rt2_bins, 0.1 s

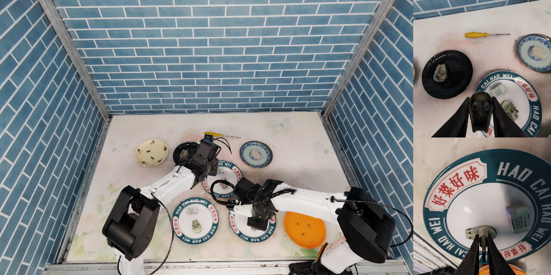R 183 -125 28, -1 -1 -100, 91 -42 0, 12. L 416 33 100, 62 -21 -76, -31 -95 1, 36. Camera -78 74 899, 61 -5 -79, -10 -99 -1

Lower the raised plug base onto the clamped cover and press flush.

0 126 125 141 125 131 126 255 128 128 128 128 128 128 170
